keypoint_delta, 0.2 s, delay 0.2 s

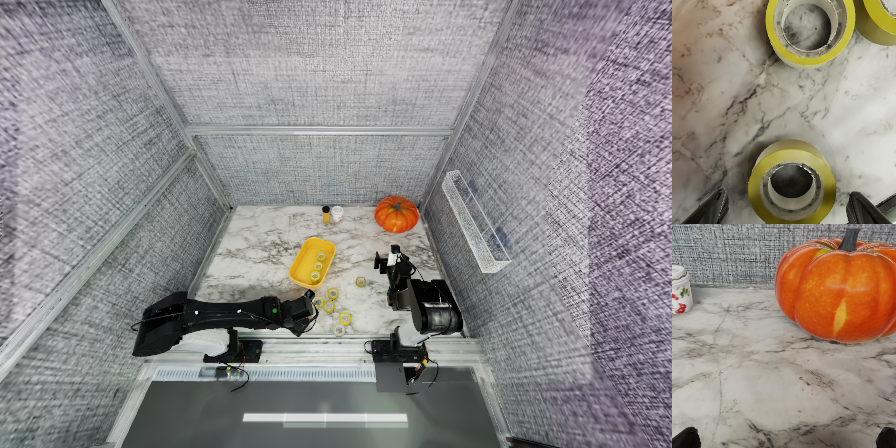R 237 780 486, -1 24 97, 100 -3 2, 93. L -141 848 232, 19 95 25, 77 1 -64, 68. Camera 878, 0 76 65, 100 0 0

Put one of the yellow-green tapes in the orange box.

R500500500 L505511503509497498502499504
